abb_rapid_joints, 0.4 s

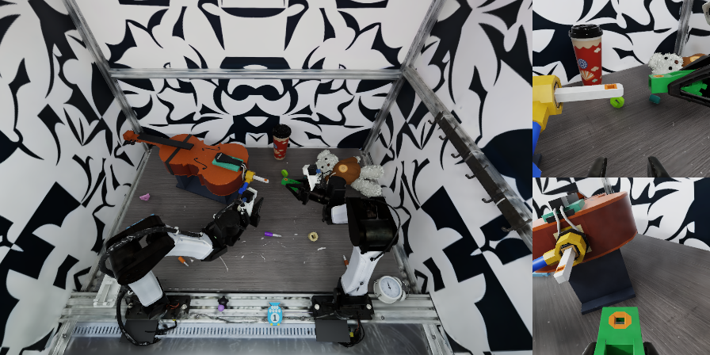R joints 2 108 42 56 -59 8, 410 -144 149, 48 87 -8, 83 -48 -28, 24. L joints -52 99 37 57 -23 -1, 328 -17 166, 87 -49 -11, -49 -87 -2, 24. Camera -137 -39 897, 61 -1 -79, 0 -100 1
T_ROB_R: MoveAbsJ [2.3,108.1,42.4,55.7,-59.0,7.8], vmax, fine, tool0;
T_ROB_R: g_MoveTo 24.4;
T_ROB_L: MoveAbsJ [-52.0,99.0,36.6,57.2,-22.8,-1.3], vmax, fine, tool0;
T_ROB_L: g_MoveTo 23.8;

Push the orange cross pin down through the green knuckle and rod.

T_ROB_R: MoveAbsJ [5.9,109.5,41.2,68.8,-62.9,0.4], vmax, fine, tool0;
T_ROB_R: g_MoveTo 0.0;
T_ROB_L: g_MoveTo 24.1;
